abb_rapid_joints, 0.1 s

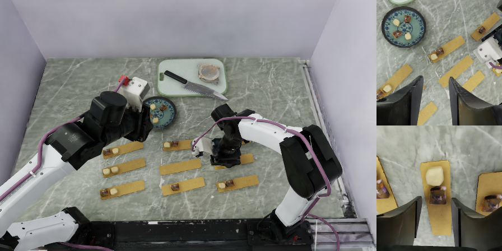R joints 30 97 57 -46 -13 -67, 243 -160 25, -5 23 -97, 99 13 -2, 40. L joints -41 62 64 -35 -7 -12, 249 99 265, 70 -47 -53, -49 -87 12, 36. Camera -179 6 955, 52 -3 -85, -2 -100 3
T_ROB_R: MoveAbsJ [29.5,97.4,56.8,-45.5,-13.1,-67.5], vmax, fine, tool0;
T_ROB_R: g_MoveTo 39.8;
T_ROB_L: MoveAbsJ [-41.0,61.8,64.0,-35.2,-6.5,-12.4], vmax, fine, tool0;
T_ROB_L: g_MoveTo 35.9;

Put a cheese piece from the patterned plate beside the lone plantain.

T_ROB_R: MoveAbsJ [29.3,94.3,61.1,-52.0,-13.2,-66.5], vmax, fine, tool0;
T_ROB_R: g_MoveTo 39.6;
T_ROB_L: MoveAbsJ [-37.6,69.5,63.4,-30.8,-6.5,-14.1], vmax, fine, tool0;
T_ROB_L: g_MoveTo 34.9;
